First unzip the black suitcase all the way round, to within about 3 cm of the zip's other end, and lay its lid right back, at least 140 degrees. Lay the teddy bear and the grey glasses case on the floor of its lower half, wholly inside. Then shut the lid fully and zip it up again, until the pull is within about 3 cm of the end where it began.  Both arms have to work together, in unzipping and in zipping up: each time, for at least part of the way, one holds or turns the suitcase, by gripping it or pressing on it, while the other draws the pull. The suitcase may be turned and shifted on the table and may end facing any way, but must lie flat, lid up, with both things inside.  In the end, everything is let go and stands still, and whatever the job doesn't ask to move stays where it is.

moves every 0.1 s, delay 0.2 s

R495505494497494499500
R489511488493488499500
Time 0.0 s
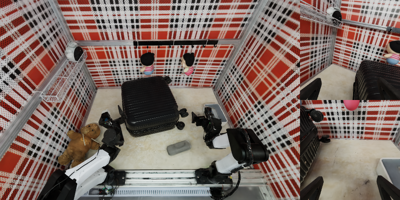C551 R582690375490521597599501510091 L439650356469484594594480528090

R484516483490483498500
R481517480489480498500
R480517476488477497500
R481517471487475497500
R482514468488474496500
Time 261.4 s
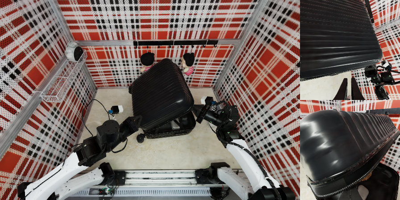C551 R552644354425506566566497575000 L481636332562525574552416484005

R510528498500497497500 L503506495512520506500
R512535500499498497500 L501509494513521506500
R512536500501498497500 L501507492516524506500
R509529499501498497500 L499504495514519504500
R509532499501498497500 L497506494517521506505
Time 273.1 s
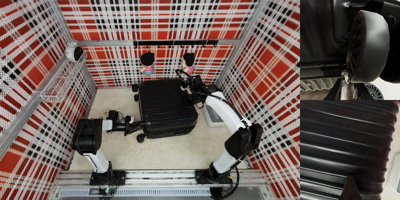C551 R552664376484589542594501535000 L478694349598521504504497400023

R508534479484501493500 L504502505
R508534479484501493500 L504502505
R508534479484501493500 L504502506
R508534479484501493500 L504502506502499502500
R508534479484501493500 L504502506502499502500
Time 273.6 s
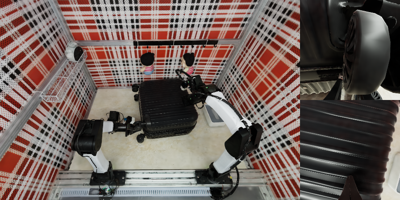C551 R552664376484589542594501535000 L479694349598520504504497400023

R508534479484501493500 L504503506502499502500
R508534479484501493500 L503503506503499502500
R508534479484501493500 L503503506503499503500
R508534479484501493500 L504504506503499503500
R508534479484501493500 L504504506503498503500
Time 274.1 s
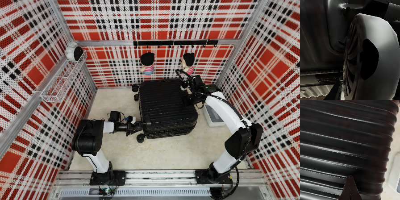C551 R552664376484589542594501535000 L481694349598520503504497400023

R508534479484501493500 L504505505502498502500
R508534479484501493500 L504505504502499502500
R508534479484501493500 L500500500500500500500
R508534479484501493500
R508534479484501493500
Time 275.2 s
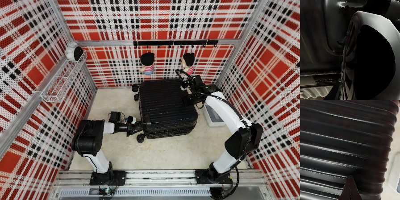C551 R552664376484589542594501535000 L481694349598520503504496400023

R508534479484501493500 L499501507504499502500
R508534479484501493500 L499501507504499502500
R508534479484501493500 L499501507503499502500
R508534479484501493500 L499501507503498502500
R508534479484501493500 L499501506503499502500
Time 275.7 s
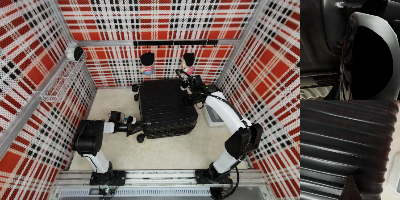C551 R552664376484589542594501535000 L481694349598520503503498400023

R508534479484501493500 L500501505
R508534479484501493500 L500501504
R508534479484501493500
R508534479484501493500
R508534479484501493500
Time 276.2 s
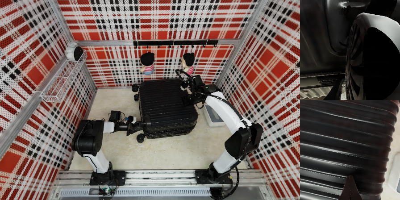C551 R552664376484589542594501535000 L481694350598522504504500400023

R508534479484501493500 L500501501500499500476
R508534479484501493500 L500501501500500500476
R508534479484501493500 L500501500499500500492
R508534479484501493500 L500501500499500500493
R508534479484501493500 L500501500499500500493
R508534479484501493500
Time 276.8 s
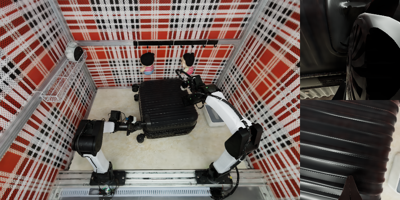C551 R552664376484589542594501535000 L481694351598522504504500400008

R508534479484501493500
R508534479484501493500
R508534479484501493500
R508534479484501493500
R508534479484501493500
R508534479484501493500
R508534479484501493500
R508534479484501493500
R508534479484501493500 L500501500500500500514
R508534479484501493500 L500501499500500500508
R508534479484501493500 L500501499500500500506
R508534479484501493500
R508534479484501493500
R508534479484501493500
R508534479484501493500
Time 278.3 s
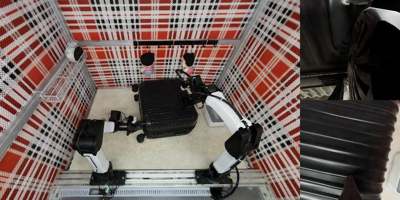C551 R552664376484589542594501535000 L481695351597522505505501400016

R508534479484501493500 L498498499
R508534479484501493500 L496498500501500500500
R508534479484501493500 L496498500
R508534479484501493500 L497497501
R508534479484501493500 L498497501
R508534479484501493500 L498497500
R508534479484501493500 L498497501
R508534479484501493500 L498497501
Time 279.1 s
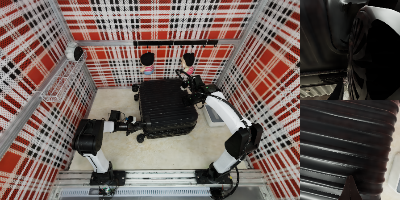C551 R552664376484589542594501535000 L481695351597522505504501400016

R508534479484501493500 L499497501
R508534479484501493500 L499498500
R508534479484501493500 L500498499
R508534479484501493500
R508534479484501493500 L500498500
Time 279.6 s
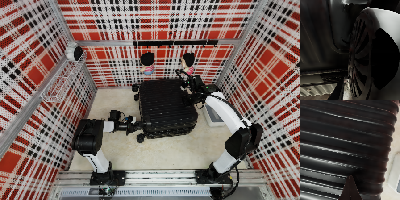C551 R552664376484589542594501535000 L480695351597523505505501400016

R508534479484501493500 L500498500
R508534479484501493500 L500498500
R508534479484501493500 L500498500
R508534479484501493500 L500498500
R508534479484501493500 L501498500
R508534479484501493500
R508534479484501493500
R508534479484501493500
R508534479484501493500 L500499500501500500484
R508534479484501493500 L500499500501500500484
R508534479484501493500 L500499500501500500492
R508534479484501493500 L500499500501500500493
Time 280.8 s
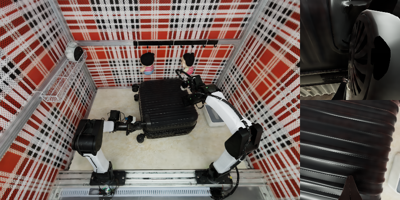C551 R552664376484589542594501535000 L480694351597522505504501400008

R508534479484501493500 L500499500500500500493
R508534479484501493500
R508534479484501493500
R508534479484501493500
R508534479484501493500
R508534479484501493500
R508534479484501493500
R508534479484501493500
R508534479484501493500
R508534479484501493500 L501500495500502499493
R508534479484501493500 L502501489499505499493
R508534479484501493500 L502501487498506499493
R508534479484501493500 L502501485498508499493
R508534479484501493500 L502500488499507498493
R508534479484501493500 L503500491500507497493
R508534479484501493500 L503499494501504495493
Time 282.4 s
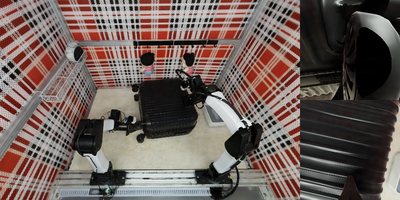C551 R552664376484589542594501535000 L480694349597525500500500400008

R508534479484501493500 L503497498502501493493
R508534479484501493500 L503497498502500492493
R508534479484501493500 L503497497501499492493
R508534479484501493500 L503496497502499493493
R508534479484501493500 L503496497502499493493
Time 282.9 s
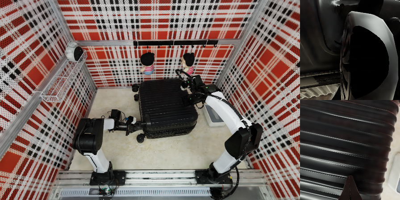C551 R552664376484589542594501535000 L480694349597523501501501400008

R508534479484501493500 L503496498502499493493
R508534479484501493500 L503495498502499493493
R508534479484501493500 L503495498502499494493
R508534479484501493500 L503495498502499494493
R508534479484501493500 L503495497503499495493
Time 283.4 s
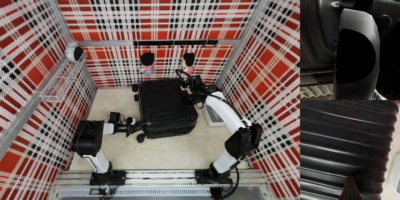C551 R552664376484589542594501535000 L481694348598519505505500400008

R508534479484501493500 L502494497503499495493
R508534479484501493500 L502494498503498495493
R508534479484501493500 L502494498503498495493
R508534479484501493500 L502494499503498496493
R508534479484501493500 L502494500503499496493
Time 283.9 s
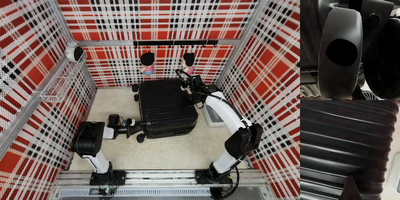C551 R552664376484589542594501535000 L481695347598515510510500400008

R508534479484501493500 L503493500503499496493
R508534479484501493500 L502493501504499495493
R508534479484501493500 L502493500504498495493
R508534479484501493500 L503492500504497495492
R508534479484501493500 L503492500504497496492
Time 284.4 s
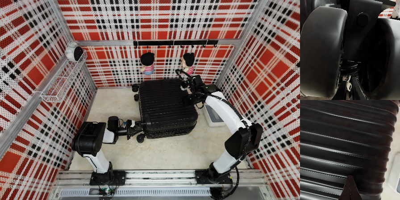C551 R552664376484589542594501535000 L481695346598513513513500401008

R508534479484501493500 L502492500504496496492
R508534479484501493500 L502493501504495496493
R508534479484501493500 L502493502504493496493
R508534479484501493500 L503494500504494497493
R508534479484501493500 L503495499503494498492
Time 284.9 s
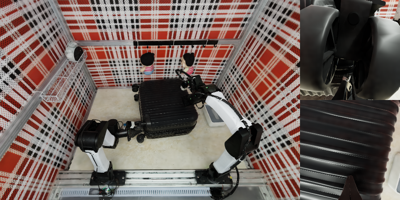C551 R552664376484589542594501535000 L481695345598510518518500402008

R508534479484501493500 L503496498502495498493
R508534479484501493500 L503498498501495499492
R508534479484501493500 L503499497501495499492
R508534479484501493500 L502499498501496499492
R508534479484501493500 L501499499501496499492
